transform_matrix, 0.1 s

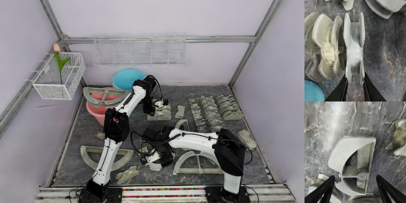R 171 6 44, 2 1 -100, 90 43 2, 86. L 436 53 83, 1 -25 -97, -100 -3 0, 30. Camera -122 62 864, 64 -1 -77, -1 -100 0
right matrix: -0.426 0.904 0.018 0.171 0.905 0.426 0.013 0.006 0.004 0.021 -1.000 0.044; gripper: 0.086
left matrix: 0.026 -1.000 0.009 0.436 -0.967 -0.027 -0.252 0.053 0.252 -0.002 -0.968 0.083; gripper: 0.030

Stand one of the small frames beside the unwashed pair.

right matrix: -0.418 0.908 0.014 0.171 0.908 0.418 0.003 0.005 -0.003 0.014 -1.000 0.031
left matrix: 0.026 -1.000 0.009 0.436 -0.969 -0.027 -0.245 0.055 0.245 -0.002 -0.970 0.076; gripper: 0.000
